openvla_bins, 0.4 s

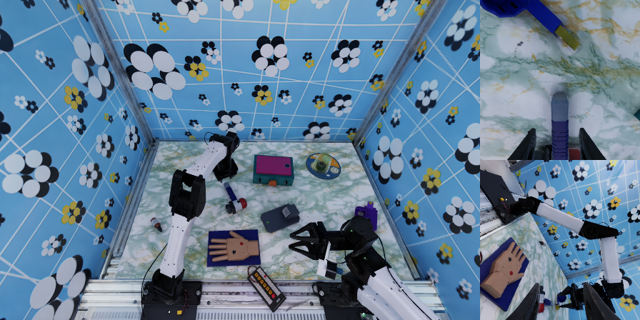R 165 248 654, -100 2 0, -2 -89 -46, 44. L -66 84 982, -1 61 80, 91 -32 26, 43. Camera 883, 0 -64 -77

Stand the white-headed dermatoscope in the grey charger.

116 159 135 145 119 100 119 128 128 128 128 128 128 116
